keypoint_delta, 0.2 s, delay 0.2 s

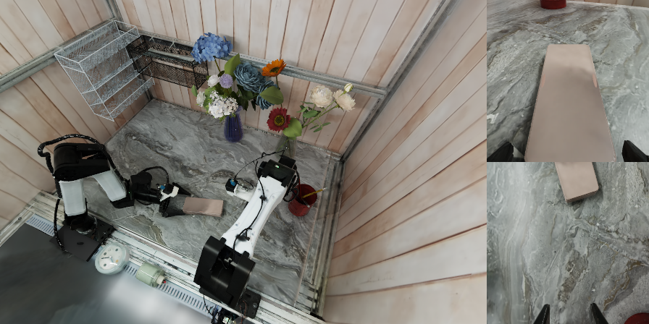R 31 675 292, -32 94 12, 38 2 92, 29. L -236 834 381, 94 34 -11, -11 0 -99, 86. Camera 860, 1 82 58, 100 -1 0

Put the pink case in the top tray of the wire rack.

R500500500498500496501500504 L507507498501503507497503498
